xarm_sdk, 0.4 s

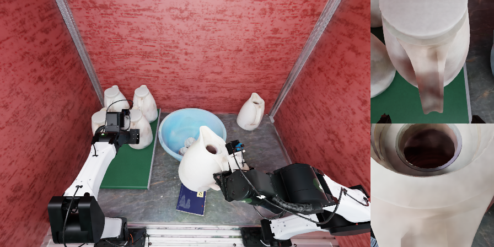R 109 -61 373, 61 41 -68, 40 -90 -17, 24. L 387 301 217, 68 -2 -73, -4 -100 -1, 67. Camera -125 66 867, 67 -3 -74, -2 -100 3
right.set_servo_cartesian([109.1, -60.9, 372.9, -165.6, -45.7, 13.7])
right.set_gripper_position(227)
left.set_servo_cartesian([387.0, 300.6, 217.0, -179.4, -42.9, -2.6])
left.set_gripper_position(631)

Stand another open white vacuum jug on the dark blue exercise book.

right.set_servo_cartesian([91.6, -34.3, 301.1, -176.0, -46.9, 11.1])
right.set_gripper_position(0)
left.set_servo_cartesian([387.0, 300.6, 215.1, -179.1, -42.9, -2.8])
left.set_gripper_position(642)
